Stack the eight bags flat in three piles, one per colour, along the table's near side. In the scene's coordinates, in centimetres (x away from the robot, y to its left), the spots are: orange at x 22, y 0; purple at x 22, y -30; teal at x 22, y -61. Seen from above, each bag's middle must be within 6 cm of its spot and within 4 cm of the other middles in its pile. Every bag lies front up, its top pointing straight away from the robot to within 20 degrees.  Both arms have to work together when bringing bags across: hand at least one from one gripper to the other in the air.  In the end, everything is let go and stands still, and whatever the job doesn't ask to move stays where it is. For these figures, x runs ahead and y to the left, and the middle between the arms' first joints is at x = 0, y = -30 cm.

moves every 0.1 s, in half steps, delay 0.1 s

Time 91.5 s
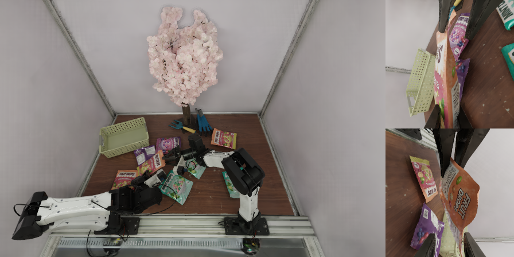C550 R462680348404519481476406526035 L446680334498542591548580464017

R510494508500502500511 L514506497496506494490
R522492511500502500511 L514506497495504496490
R549486513500502500507 L510506497496504499490
R574480515 L506508496
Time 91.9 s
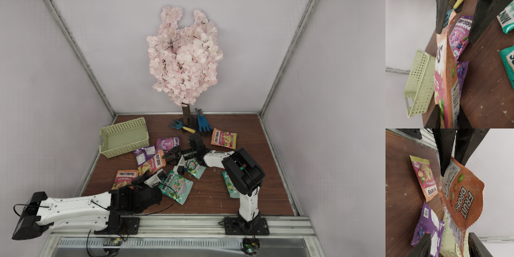C550 R464680349404519481476407527045 L447680334499542591550579464017

R591442509483516493500 L488508508495490507490
R594410501466530488500 L472510517493476512490
R584390489448544484500 L445512530489454522490
R574392487434556482500 L419510536487438527490
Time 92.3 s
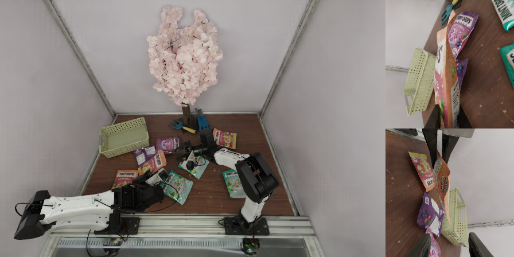C550 R477671352403520490478409536046 L446681335493545589550579464017

R570414487423566482500 L393516530480422533490
R573430490416572483500 L376518519477414536490
R580430493414578489500 L376528491469410533490
R587422494416584494500 L378534466464406526490
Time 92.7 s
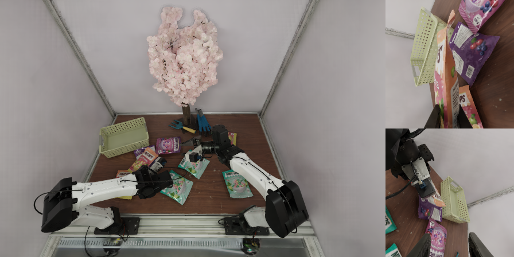C550 R488652348404525511488425564046 L435685343455550574551582476017

R592410490422588501500 L392536441467412523490
R598406486427590505500 L404534427471414525490
R604416482428590508500 L420532425473434530490
R610426479426590511500 L431528429474450533490
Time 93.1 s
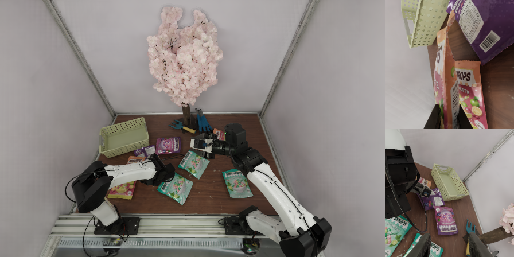C550 R500634344413531538519449584046 L423694339426554540554583487017

R610440478428592514500 L446508446481470527490
R611448476429592517500 L456492459484482524490
R604460477436588515500 L462482465485490522490
R594470480442580515500 L463480470485492522490
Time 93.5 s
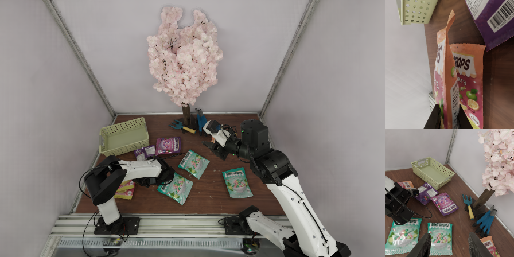C550 R515619340431539561557477579046 L420698335420553527553585492017

R578490488452568513500 L464478471482494523490
R567500495461558510500 L464478471482496523490
R543512500473540504500 L467480474483496521490
R528508500485526500500 L474480479486498518490
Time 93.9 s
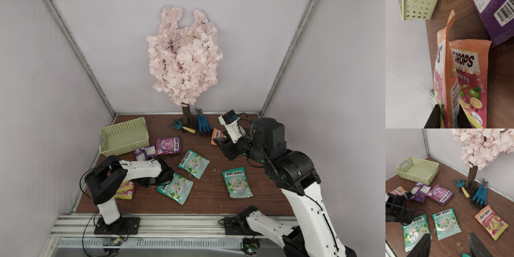C550 R525614336447548570579498561046 L418698334418551525550586492017

R517502500494514500500 L482482486490498513490
R512494503500510500500 L487486490492500510490
R509488504504506501500 L492490493495500507490
R507484503506506502500 L495494496
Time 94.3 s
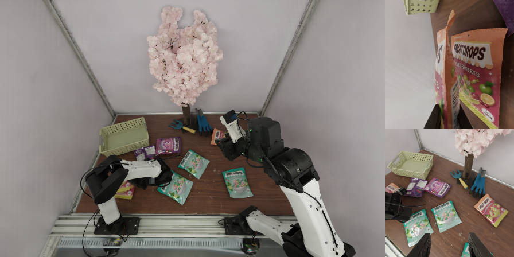C550 R527617337452554569583501556046 L415696332414547522546588489017

R506484502506504502500
R504488501
R502492501
R500494500
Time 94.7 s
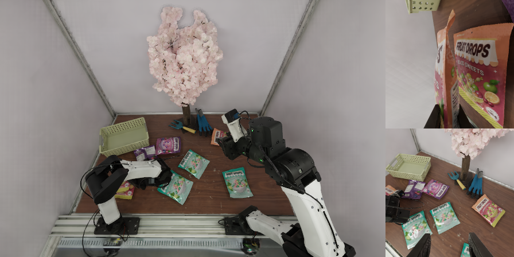C550 R528615337454553571584501554046 L415696331414546521544589488017

R498496499
R498496499
R498496499
R497496501
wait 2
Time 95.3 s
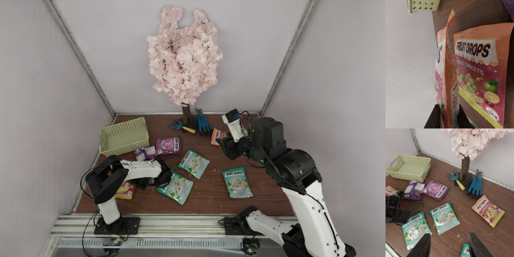C550 R528615337453552572584501554046 L415696331414546521544589487017

hold
hold
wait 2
L490516498502506505490
L478532495503512510490
